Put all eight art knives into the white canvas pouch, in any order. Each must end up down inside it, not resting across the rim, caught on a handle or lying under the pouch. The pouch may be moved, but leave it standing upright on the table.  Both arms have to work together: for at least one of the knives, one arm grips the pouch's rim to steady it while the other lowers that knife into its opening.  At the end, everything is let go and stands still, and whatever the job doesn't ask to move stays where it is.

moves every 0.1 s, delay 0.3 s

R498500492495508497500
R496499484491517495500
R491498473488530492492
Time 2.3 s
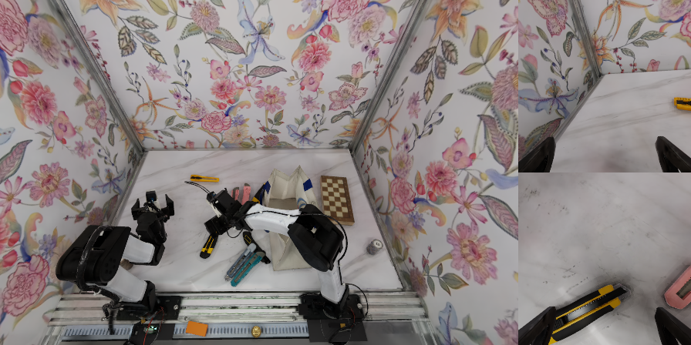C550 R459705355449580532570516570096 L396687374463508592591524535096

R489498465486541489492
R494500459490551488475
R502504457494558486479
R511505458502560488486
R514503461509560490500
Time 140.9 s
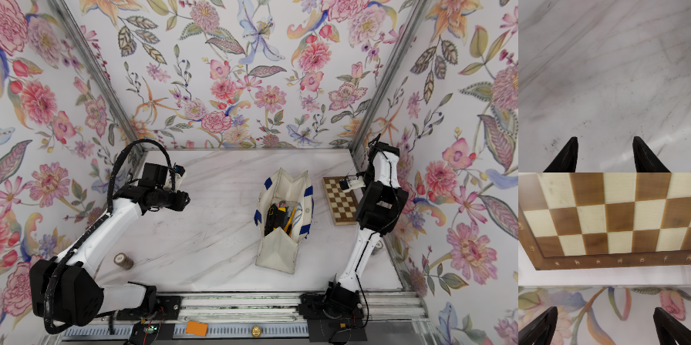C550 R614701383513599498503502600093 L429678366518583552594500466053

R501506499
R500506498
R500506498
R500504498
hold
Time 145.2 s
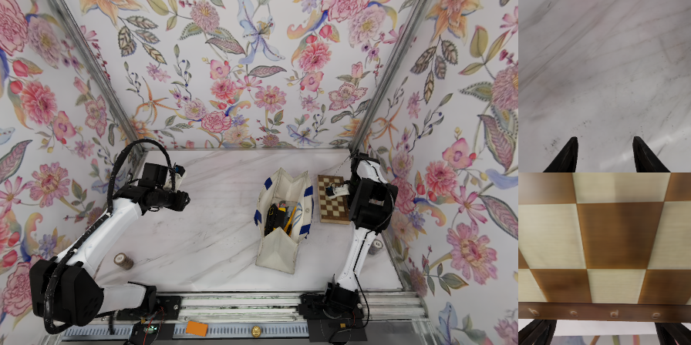C550 R604716384514599496512502599093 L429678366518583552594500466053

R507476501
R503461497501503502500
R499454489500507504500
R492446480499512507500
R487440477499516509500
R485448478498516510500
R485460478497514510500
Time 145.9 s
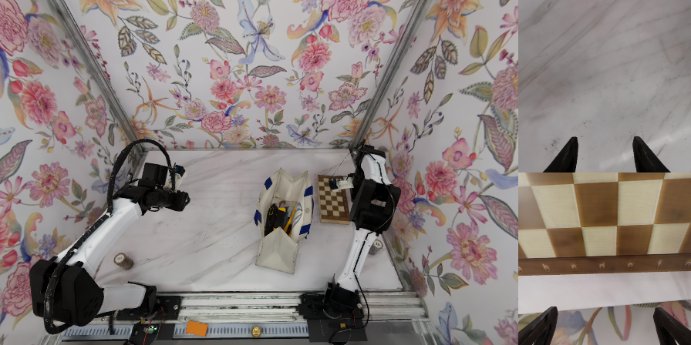C550 R606701385514599500517498599093 L429678366518583552594500466053

R488482480495510509500
R490496484495506507500
R493503489496503505500
R495503494498502504500
R496503496498502503500
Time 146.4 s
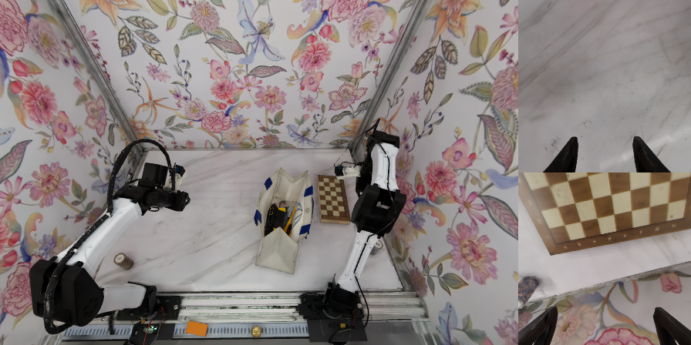C550 R603685380507600499530499595093 L429678366518583552594500466053

R497503496499502503500
R498503497
R499503498
R499502499
hold
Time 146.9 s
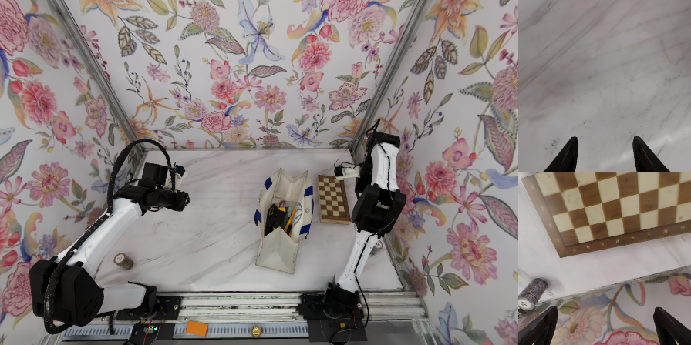C550 R602685379505600498532501595093 L429678366518583552594500466053

hold
hold
hold
hold
hold
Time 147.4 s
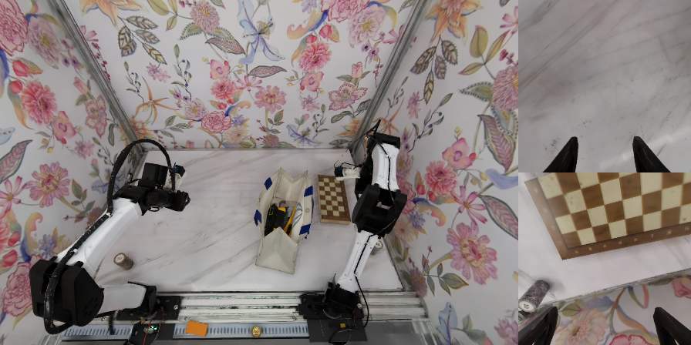C550 R601686379504600497533502594093 L429678366518583552594500466053

hold
hold
hold
hold
hold
